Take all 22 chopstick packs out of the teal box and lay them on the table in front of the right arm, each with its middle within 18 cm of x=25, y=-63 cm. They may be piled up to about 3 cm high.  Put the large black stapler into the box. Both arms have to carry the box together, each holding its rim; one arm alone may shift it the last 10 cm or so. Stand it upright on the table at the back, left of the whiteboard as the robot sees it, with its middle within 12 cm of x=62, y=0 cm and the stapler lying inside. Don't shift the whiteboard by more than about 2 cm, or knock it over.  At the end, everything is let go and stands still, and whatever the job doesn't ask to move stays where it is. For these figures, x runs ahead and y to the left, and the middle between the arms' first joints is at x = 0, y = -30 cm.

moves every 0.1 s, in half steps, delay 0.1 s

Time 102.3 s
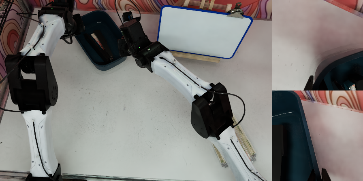C565 R491695395470564571594508532012 L440695405492587549594490533009

R494548492492500506534 L498554504498498496537
R494542492492500504534 L498550502498498496537
R496538494492504506526 L502546498496500494527
R517536509491514509500 L517556479485504489500
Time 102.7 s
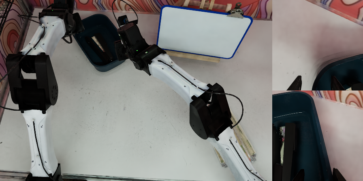C565 R487697392466564568591506540044 L437695409487583555593491535043

R533536520491520511500 L526564468479508487500
R538534524491524513500 L530568464477508485500
R531534518491522513500 L530566464477508485500
R527514518493520512500 L528530470485508487500
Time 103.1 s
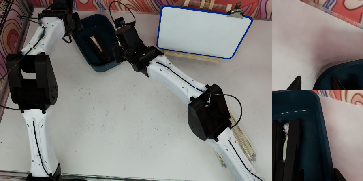C565 R486698391465564568591506541044 L436697409486583554593491536044

R521492515495516512500 L525484480497508488500
R512462507501512512500 L520434495509506491500
R504434504505510514500 L516396503520506493500
R506414494507508516500 L513370489526504494500
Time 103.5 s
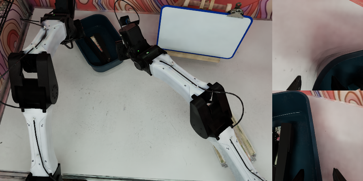C565 R488699393466564569592509538044 L438702406490587549593491536044

R511394485509508517500 L512358469528504494500
R515386477511508517500 L512372461526504494500
R513388479513508519500 L510392473526504494500
R511398483513508519500 L511416483522504495500
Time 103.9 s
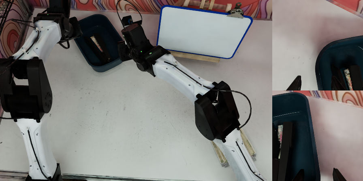C565 R491695390466564569592510537044 L438690400491584553593488535044

R509414489511508517500 L511434487518504495500
R508430494509508515500 L514442493516504495500
R506436494507508514500 L512440499516504495500
R507436492507508514500 L512438507518504495500
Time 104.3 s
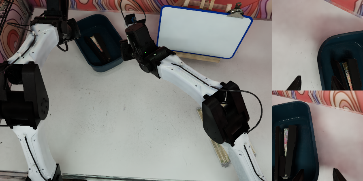C565 R493690388464561571592511537044 L438688396491583555593487535044

R509430489507508514500 L511438509518504497500
R509424489509508515500 L512440507516504497500
R507422490509508515500 L510440507516504497500
R506426496509508515500 L508446505514504497500
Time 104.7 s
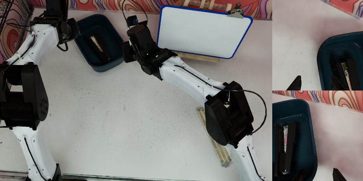C565 R494689386464561571592511537044 L438686396491582556593486534044

R502432498507508514500 L506462506510504497500
R502440500507508514500 L504488504
R502444500505508512500 L502508502
R502444500505508512500 L502512500
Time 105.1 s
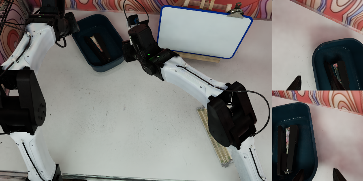C565 R495687386464560572592511537044 L439679397493578562593482532044

R502444500505508512500 L500512500
R502448500505508512500 L500512500
R502462500504506508500 L498512500
R502484500 L500512500
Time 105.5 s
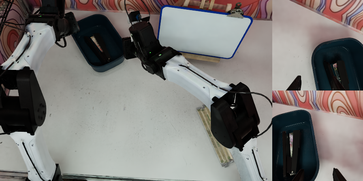C565 R495681386463556574592515535044 L439679397494578562593482532044

R502506500 L500510500
R500518498 L500510500
R498518498 L498510500
R498516498 L498510500
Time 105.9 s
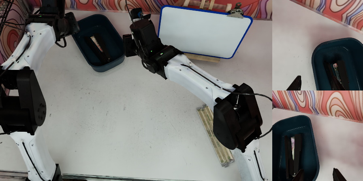C565 R495679386463555575593516534044 L439679397494578562593483532044

R498512500 L500506500
R498512498
R496512498
R498510498
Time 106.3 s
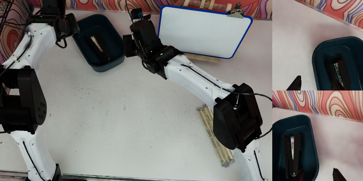C565 R495679386463555575593516534044 L439681397493579561593483532044

R498508500
R498508502
R500508502 L498496502
R500508502 L498496502
R500508502
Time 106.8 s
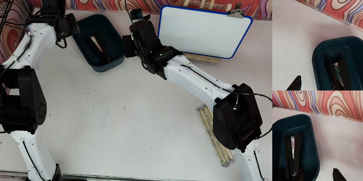C565 R495679386463555575593516534044 L439681397493579561593483532044

R500508502
R500508502
R500508502
R500506502
hold
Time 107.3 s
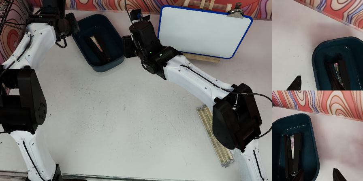C565 R495680386463556574593516534044 L439680397494579561593483532044

hold
R500496500
R500496500
R500496500
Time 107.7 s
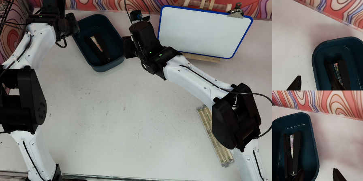C565 R495681386463556574593516534044 L439680397494579561593483532044

R500496502
R500496500
R500496500
R500496500
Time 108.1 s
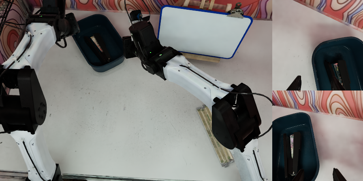C565 R495681386463556574593516534044 L439680397494579561593483532044

R500496500
R500496500
R500496500
R500496500
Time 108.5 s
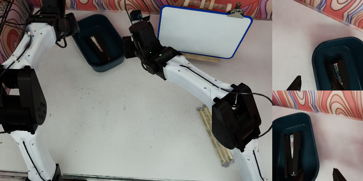C565 R495681386463556574593516534044 L439680397494579561593483532044

hold
hold
hold
hold
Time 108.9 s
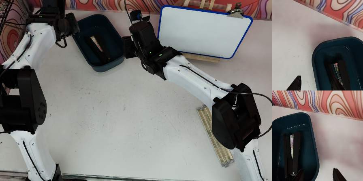C565 R495681386463556574593516534044 L439680397494579561593483532044

done
